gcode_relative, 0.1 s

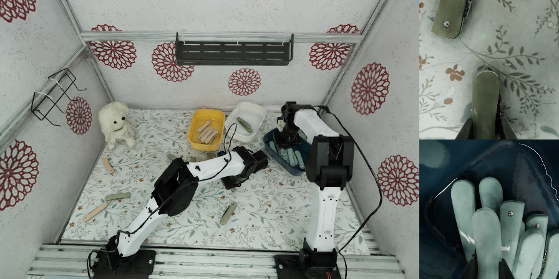R 460 -298 55, 9 -2 -100, 4 -100 3, 22. L 304 -57 17, 26 18 -95, 52 -86 -3, 24. Camera -102 6 792, 63 3 -77, 3 -100 -1

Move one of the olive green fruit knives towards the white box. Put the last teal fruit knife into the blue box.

T1 G91 G1 X0.5 Y-0.2 Z-2.7 A0.0 B0.0 C-0.2 S0.0
T2 G91 G1 X0.1 Y-2.1 Z-2.3 A-0.2 B0.0 C-0.1 S13.6
